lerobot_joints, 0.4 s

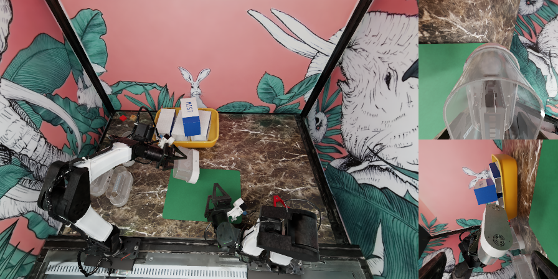R joints 80 93 9 82 62 106, 193 -64 149, 95 30 -3, -11 23 -97, 94. L joints -14 93 61 -28 54 -40, 314 82 161, 7 -86 -50, 14 -49 86, 61. Camera -106 -73 878, 60 5 -80, 8 -100 0
{"right_j1.pos": 79.9, "right_j2.pos": 93.0, "right_j3.pos": 8.7, "right_j4.pos": 81.8, "right_j5.pos": 62.4, "right_j6.pos": 106.2, "right_grip.pos": 99, "left_j1.pos": -13.7, "left_j2.pos": 93.5, "left_j3.pos": 60.7, "left_j4.pos": -27.6, "left_j5.pos": 54.2, "left_j6.pos": -40.1, "left_grip.pos": 65}

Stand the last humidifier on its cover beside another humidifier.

{"right_j1.pos": 69.2, "right_j2.pos": 62.3, "right_j3.pos": 4.8, "right_j4.pos": 43.1, "right_j5.pos": 48.7, "right_j6.pos": 96.2, "right_grip.pos": 100, "left_j1.pos": -10.7, "left_j2.pos": 91.5, "left_j3.pos": 69.5, "left_j4.pos": -53.6, "left_j5.pos": 42.0, "left_j6.pos": -24.1, "left_grip.pos": 22}
